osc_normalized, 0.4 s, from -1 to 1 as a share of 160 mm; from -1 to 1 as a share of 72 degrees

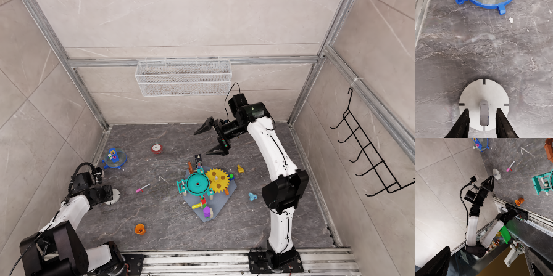R 341 -37 331, -13 88 -45, -38 -46 -80, 88. L 275 410 53, 49 10 -87, 21 -98 0, 28. Camera -104 -50 896, 64 0 -77, -2 -100 -1

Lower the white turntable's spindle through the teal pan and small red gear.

[0.001, -0.001, -0.002, 0.000, 0.000, 0.000, -0.93, 0.021, 0.002, -0.034, 0.000, 0.000, 0.000, 0.40]
